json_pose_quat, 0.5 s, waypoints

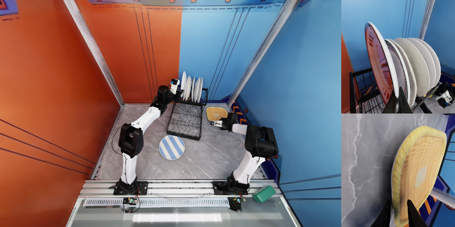R 482 -392 33, 70 -6 -72, 71 -5 70, 27. L 547 -21 337, 68 -73 -5, -72 -69 10, 6. Camera -56 58 795, 65 0 -76, 0 -100 0
{"right": {"position": [0.482, -0.392, 0.033], "rotation": [0.279, 0.680, 0.629, 0.254], "gripper": 0.027}, "left": {"position": [0.547, -0.021, 0.337], "rotation": [0.304, 0.679, -0.254, 0.618], "gripper": 0.006}}

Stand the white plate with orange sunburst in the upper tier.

{"right": {"position": [0.494, -0.391, 0.026], "rotation": [0.283, 0.678, 0.626, 0.260], "gripper": 0.028}, "left": {"position": [0.550, -0.021, 0.309], "rotation": [0.289, 0.689, -0.262, 0.611], "gripper": 0.000}}
